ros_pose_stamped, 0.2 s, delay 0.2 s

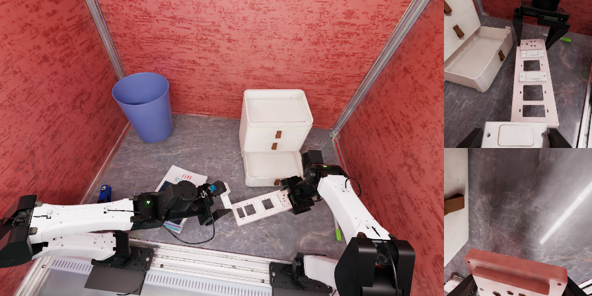R 231 -259 119, 13 21 -97, -90 -39 -21, 70. L 160 -27 201, 41 -79 -46, -90 -44 -5, 56. Camera -114 -32 821, 62 4 -78, 10 -99 2
right_pose: {position: {x: 0.2310, y: -0.2590, z: 0.1191}, orientation: {x: -0.833, y: 0.540, z: 0.001, w: 0.125}}
right_gripper: {position: 0.0700}
left_pose: {position: {x: 0.1598, y: -0.0266, z: 0.2011}, orientation: {x: 0.716, y: -0.466, z: 0.453, w: 0.256}}
left_gripper: {position: 0.0564}

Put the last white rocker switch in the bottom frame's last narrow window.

right_pose: {position: {x: 0.2311, y: -0.2591, z: 0.1191}, orientation: {x: -0.833, y: 0.539, z: 0.000, w: 0.125}}
right_gripper: {position: 0.0537}
left_pose: {position: {x: 0.1578, y: -0.0501, z: 0.1957}, orientation: {x: 0.704, y: -0.452, z: 0.461, w: 0.296}}
left_gripper: {position: 0.0154}
